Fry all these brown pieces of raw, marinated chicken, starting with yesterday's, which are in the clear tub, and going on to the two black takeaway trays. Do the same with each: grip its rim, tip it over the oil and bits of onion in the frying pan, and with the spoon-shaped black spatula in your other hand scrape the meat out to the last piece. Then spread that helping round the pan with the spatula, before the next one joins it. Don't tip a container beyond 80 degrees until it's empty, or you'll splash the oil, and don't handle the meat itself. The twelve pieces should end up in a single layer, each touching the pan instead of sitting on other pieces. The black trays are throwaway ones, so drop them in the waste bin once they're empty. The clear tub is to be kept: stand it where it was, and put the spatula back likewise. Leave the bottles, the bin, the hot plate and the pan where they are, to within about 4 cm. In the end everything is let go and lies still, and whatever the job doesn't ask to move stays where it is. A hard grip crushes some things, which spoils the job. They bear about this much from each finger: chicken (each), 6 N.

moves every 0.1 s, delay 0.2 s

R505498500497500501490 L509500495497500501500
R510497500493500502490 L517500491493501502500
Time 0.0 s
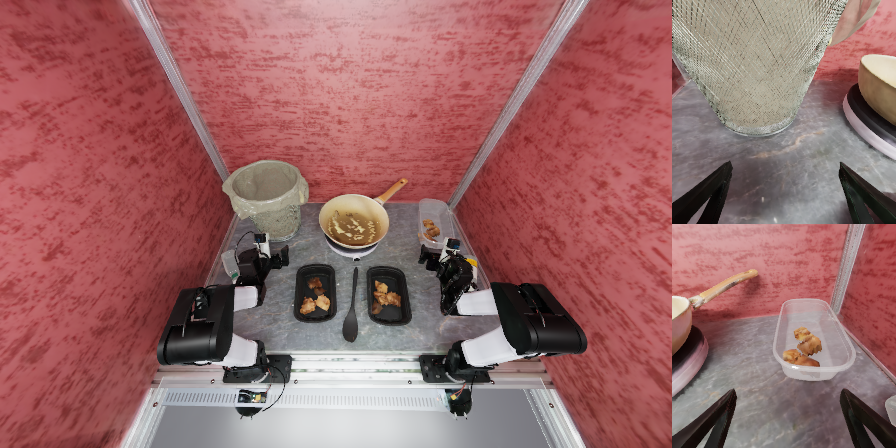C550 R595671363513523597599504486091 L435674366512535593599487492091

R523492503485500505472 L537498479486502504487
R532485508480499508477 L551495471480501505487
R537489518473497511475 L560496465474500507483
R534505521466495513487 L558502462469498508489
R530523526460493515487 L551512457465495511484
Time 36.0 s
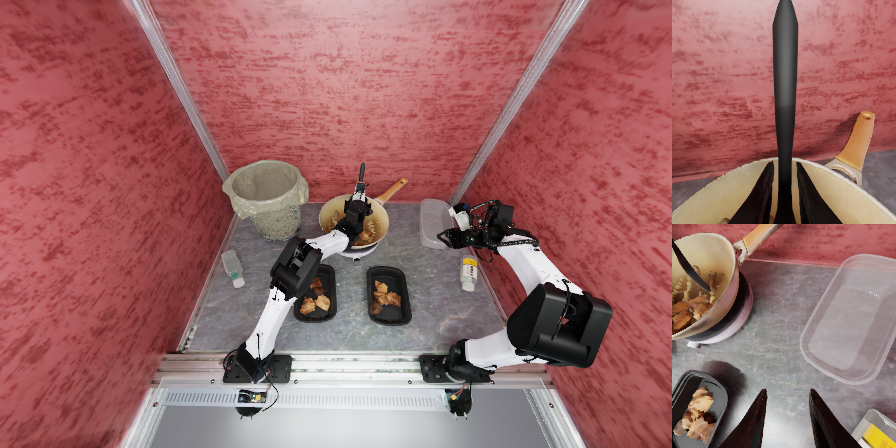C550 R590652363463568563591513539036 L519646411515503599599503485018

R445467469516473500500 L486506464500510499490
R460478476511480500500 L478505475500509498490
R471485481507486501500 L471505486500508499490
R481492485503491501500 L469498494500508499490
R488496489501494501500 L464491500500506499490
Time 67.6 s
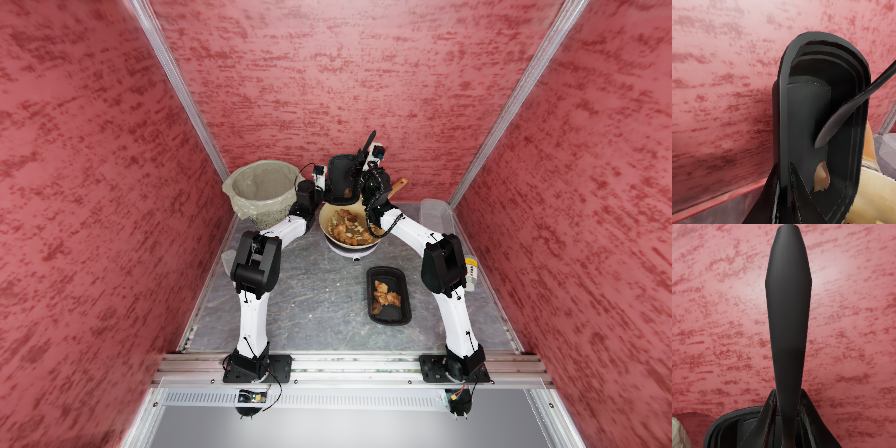C550 R520600422492469595597521516017 L490635421541505591591495459006

R495547502488497496490 L502513502496500501495
R495547496492497497490 L500508502
R496536491496498498490 L498503502
R498519488 L497497502
R499505488503499501490 L495492502502498499495
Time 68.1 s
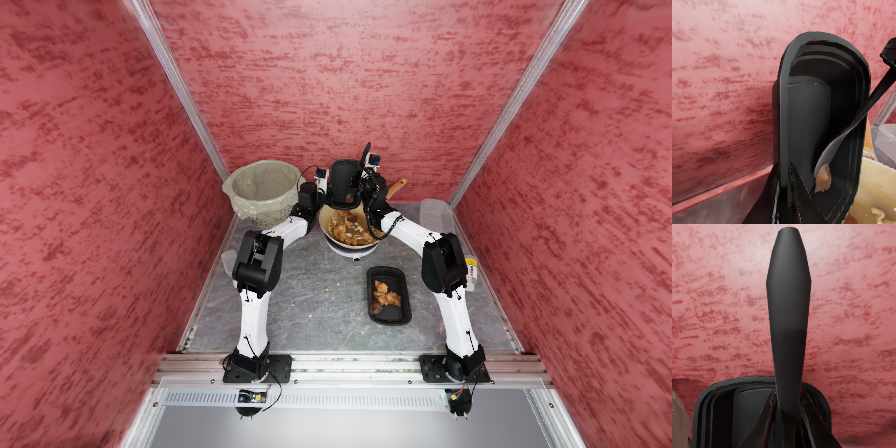C550 R519622423488485598597519515017 L492642420544512589590495457006

R500503488 L495485502504498498495
R503496482497499499490 L496482501505498498495
R505493475492498497490 L497482501506499498495
R506490468487497496490 L497482501506499497495
R507489465484497496490 L496482501505498498495
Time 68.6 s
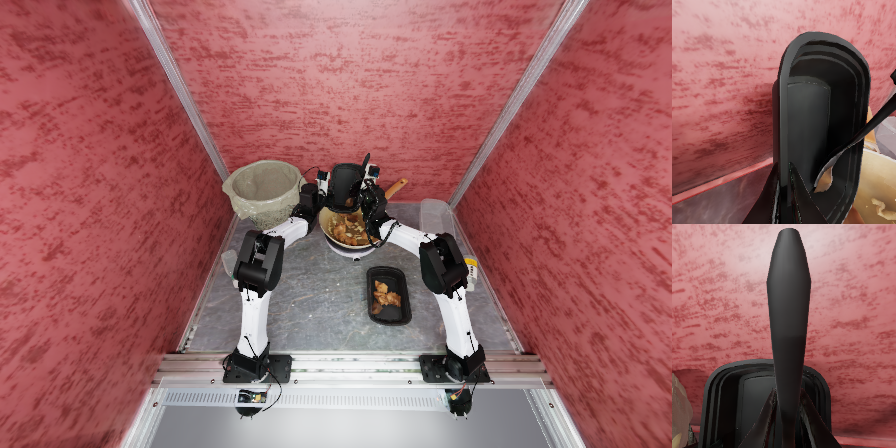C550 R520623419488483598597520515017 L492644420544515589590495457006

R517480464482497495490 L498485501504499498495
R527472463481497495490 L498492500
R541475452481500492490
R550482439481502490490 L499504499497499502495
R557502431479505487490 L500504499497500502495
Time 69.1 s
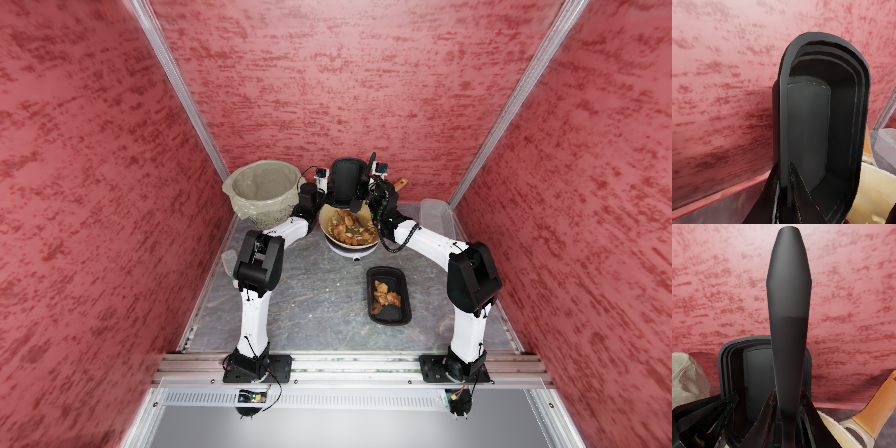C550 R525615405485501599597518515017 L493638421543506590590495457006

R556516430478507485490 L499505499497500502495
R549524438479507485490 L499506500497500502495
R545526446480508485490 L500507499497500502495
R536522460484506487490 L501506500
R528518470488505489490 L500504500
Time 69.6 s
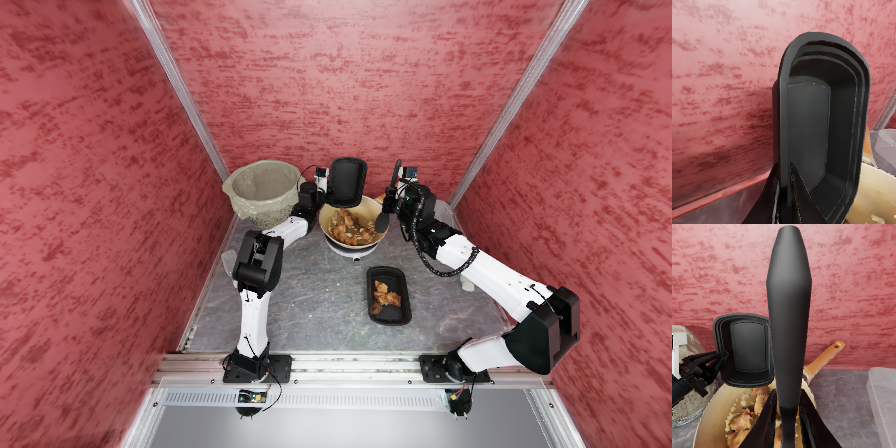C550 R544614380492522597599508506017 L492638421543508590590494457006

R519513481492504492490
R514509489494503494490
R511504492496502496490
R509501493498501497490
R509499494499501497490
